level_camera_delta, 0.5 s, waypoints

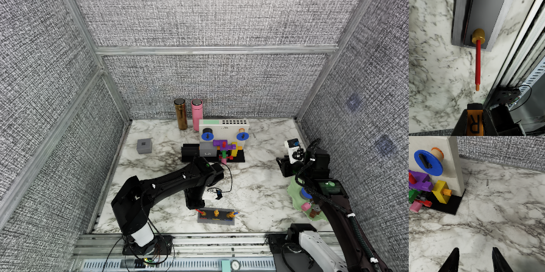R 336 671 412, -21 57 79, 97 0 25, 36. L -61 771 246, -23 96 -19, 20 -14 -97, 16. Camera 887, 0 78 63, 100 1 0

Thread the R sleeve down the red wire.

R500500500500500500501 L505504499499499498484
